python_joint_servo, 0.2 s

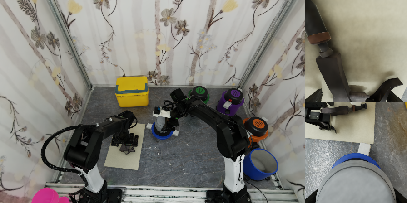R joints 29 117 94 -47 -31 -55, 362 -1 121, 0 59 -81, 100 -1 0, 88. L joints -19 101 57 -48 1 -19, 268 211 24, -2 0 -100, -2 -100 0, 99. Camera -133 39 920, 63 2 -77, 2 -100 -1
right.servo_j([0.507, 2.044, 1.645, -0.828, -0.535, -0.964])
right.gripper.move(0.088)
left.servo_j([-0.332, 1.755, 0.997, -0.830, 0.023, -0.335])
left.gripper.move(0.099)

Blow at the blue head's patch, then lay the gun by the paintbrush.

right.servo_j([0.512, 1.992, 1.728, -0.914, -0.583, -1.017])
right.gripper.move(0.070)
left.servo_j([-0.331, 1.771, 1.009, -0.798, 0.022, -0.310])
